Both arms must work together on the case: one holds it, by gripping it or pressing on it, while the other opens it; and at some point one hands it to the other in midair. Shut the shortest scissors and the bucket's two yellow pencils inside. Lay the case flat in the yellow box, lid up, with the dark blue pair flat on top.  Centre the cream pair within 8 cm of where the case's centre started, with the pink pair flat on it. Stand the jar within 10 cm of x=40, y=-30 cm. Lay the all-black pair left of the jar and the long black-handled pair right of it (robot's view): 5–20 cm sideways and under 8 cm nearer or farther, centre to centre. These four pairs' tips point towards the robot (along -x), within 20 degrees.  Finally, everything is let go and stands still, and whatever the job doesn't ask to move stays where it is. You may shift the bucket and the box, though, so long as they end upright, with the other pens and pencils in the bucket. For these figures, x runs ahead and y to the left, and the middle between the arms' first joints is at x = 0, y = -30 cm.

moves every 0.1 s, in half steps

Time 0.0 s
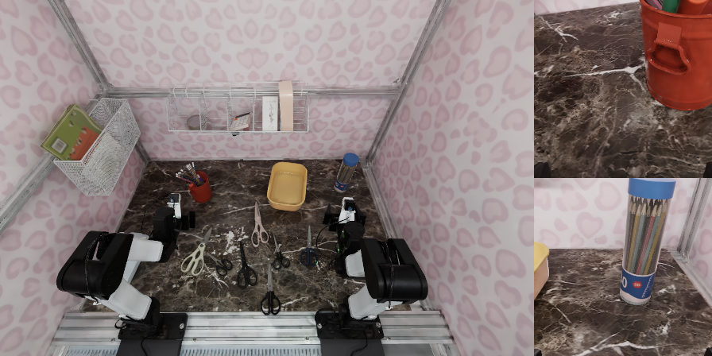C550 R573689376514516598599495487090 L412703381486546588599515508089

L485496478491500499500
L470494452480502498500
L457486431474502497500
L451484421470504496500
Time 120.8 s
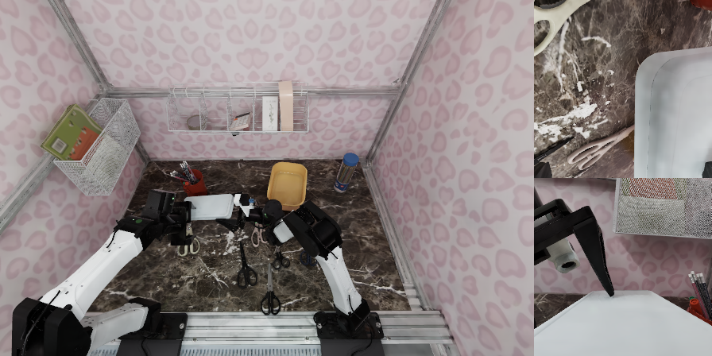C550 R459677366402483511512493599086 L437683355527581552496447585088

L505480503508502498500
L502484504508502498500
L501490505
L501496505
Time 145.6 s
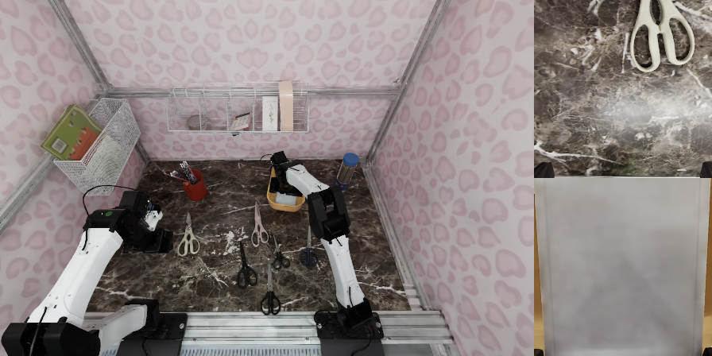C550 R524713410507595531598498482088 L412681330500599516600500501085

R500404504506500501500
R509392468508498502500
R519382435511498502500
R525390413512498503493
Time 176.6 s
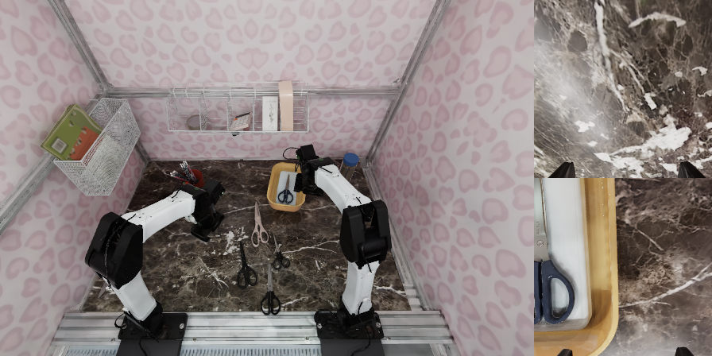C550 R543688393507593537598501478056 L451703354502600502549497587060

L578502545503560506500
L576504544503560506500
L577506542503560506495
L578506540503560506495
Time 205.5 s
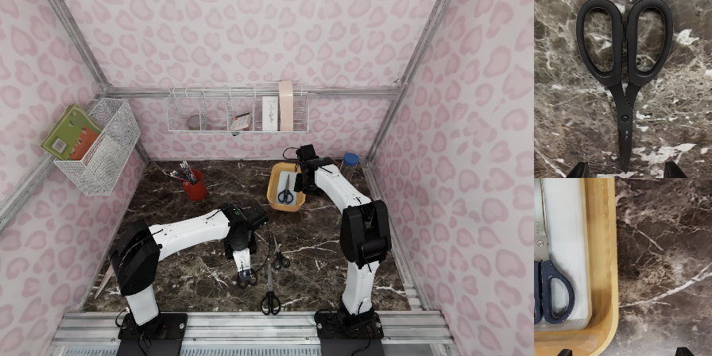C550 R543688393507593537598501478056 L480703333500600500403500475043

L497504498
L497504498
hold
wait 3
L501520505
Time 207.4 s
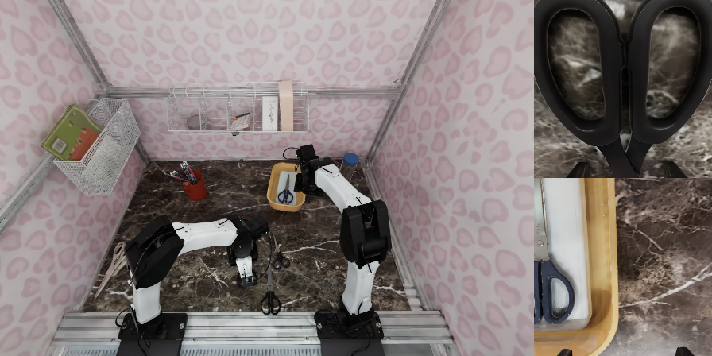C550 R543688393507593537598501478056 L480719333499600499403499476043

L499518509
L501514510
L501514510
L499514509
L499514509
L499514509
L499514509
L499514509501498498460
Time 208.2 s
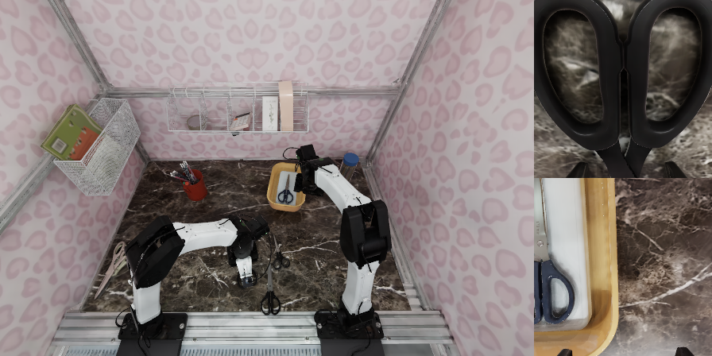C550 R543688393507593537598501478056 L480720333500600499403499476031

L499514509501498498460
L494514506501498503480
L491512508501498503482
L491512508501498503482
L493512505501498503482
L493512505
L493512505
L493510505
L493510505
L493510505
L493510505
L493510505
L493510505
L493488505
L493466505
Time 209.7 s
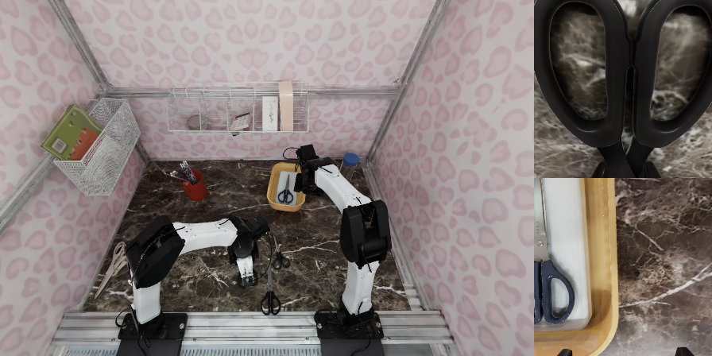C550 R543688393507593537598501478056 L481720334501600500403501477018

L493450505
L494436506
L502432513
L504430514505498496490
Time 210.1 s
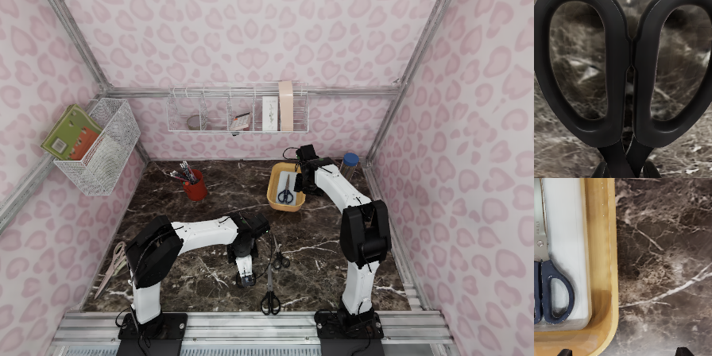C550 R543688393507593537598501478056 L480717333497600497403496477018

L502430513506498494490
L502430513507498495490
L503438511508452493490
L505448512508406493490
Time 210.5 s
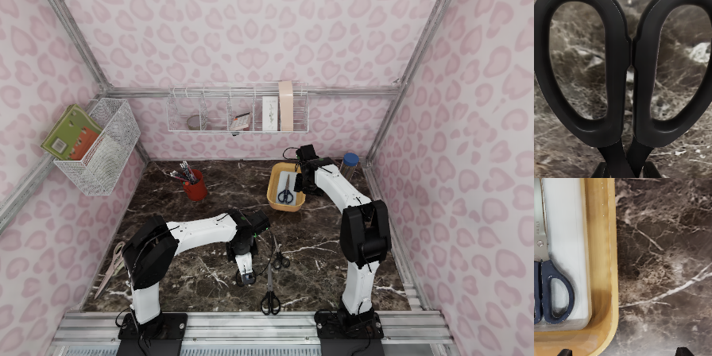C550 R543688393507593537598501478056 L479713333496600496404496473018

L506456513510366494490
L508458514509346496490
L508458514510334494490
L510458515510330494490
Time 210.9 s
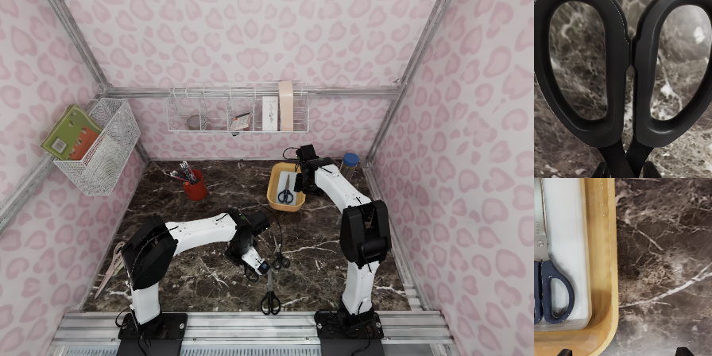C550 R543688393507593537598501478056 L479712332496600496439494421018

L510460515510326494490
L512460516510326494490
L512460516511324493490
L513460517513324494490
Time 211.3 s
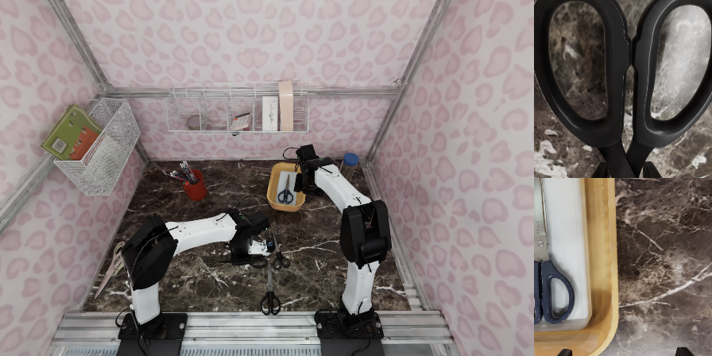C550 R543688393507593537598501478056 L478712332495600495526497403018

L514460520513324494490
L514460520513324494490
L500450539512360491490
L486440561512398491490
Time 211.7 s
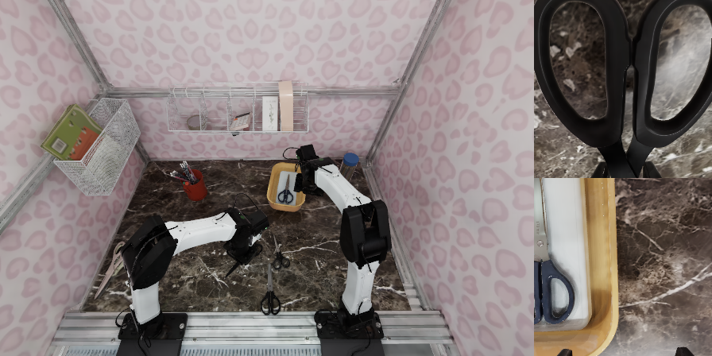C550 R543688393507593537598501478056 L477712333495600494584501446018

L471438582512426491490
L463442592514440492490
L464450583513452494490
L461462579512458495490
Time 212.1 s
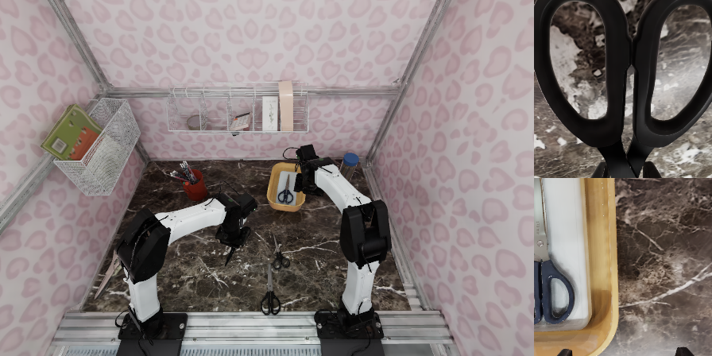C550 R543688393507593537598501478056 L470708345498600495597501475018

L460472581511460497490
L461482579508462498490
L463504576507464500490
L469520565507468500490
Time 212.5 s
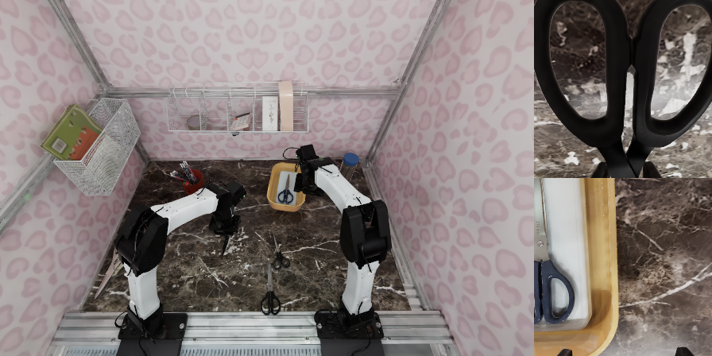C550 R543688393507593537598501478056 L463709355499600495600501493018

L477524556507472500490
L488512549511480497490
L499510538511486497490
L503512532513490498490
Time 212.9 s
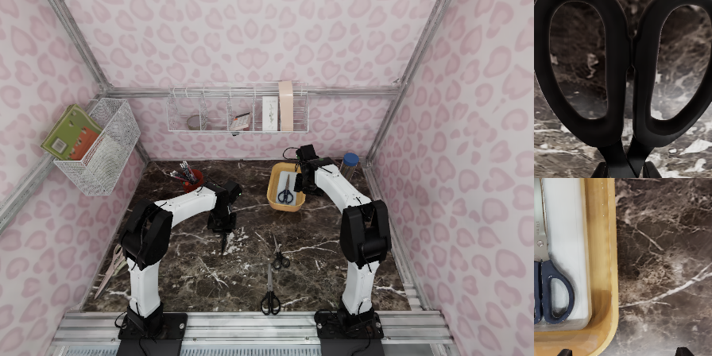C550 R543688393507593537598501478056 L460713359499600495600501501018

L502518524510492499490
L501520519507494500490
L499512518507494500490
L500508521510494499490
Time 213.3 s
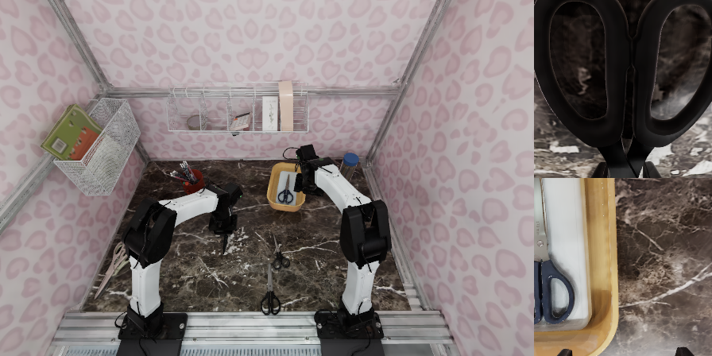C550 R543688393507593537598501478056 L460717359500600496600501502018

L500506521510494499490
L499508518509494501490
L499510518507494500490
L499508518507494500490
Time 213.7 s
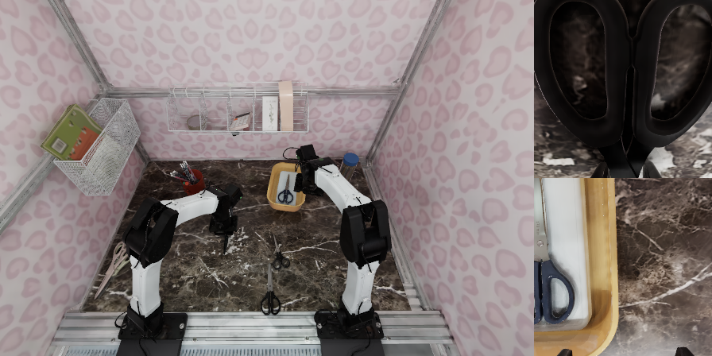C550 R543688393507593537598501478056 L461719360500600497600500502018

L499502518506494501490
L496502514506494501490
L496500514506496501490
L495500513505496503490
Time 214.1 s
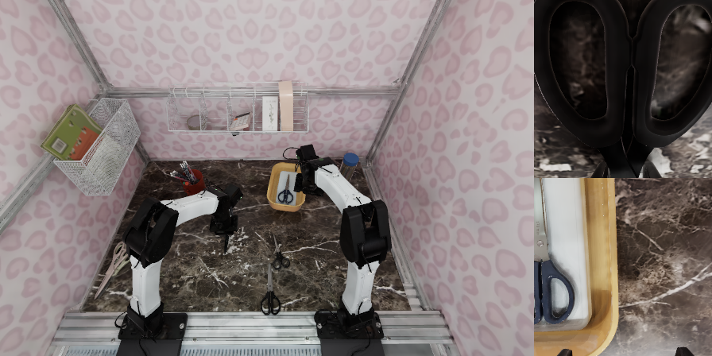C550 R543688393507593537598501478056 L461719360501600498600499503018

L495500513503496502539
L496498511503496502539
L497498510503496502529
L500500500500500500500
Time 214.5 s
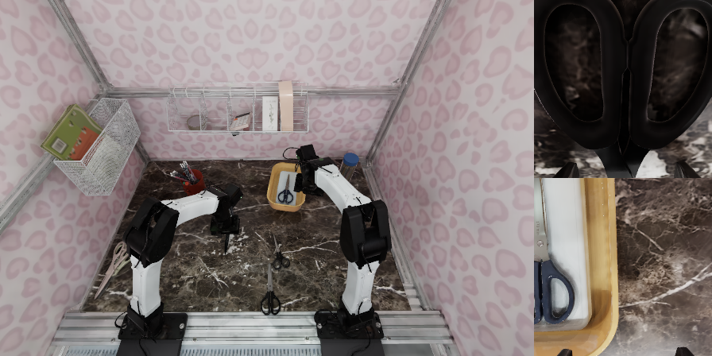C550 R543688393507593537598501478056 L462720361502600498600498503055

L500500500
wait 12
R490500478495490497500 L499474495
R481502457490482494500 L500450488
R470502432484472491500 L498430483
R462498409480464491500 L504410486
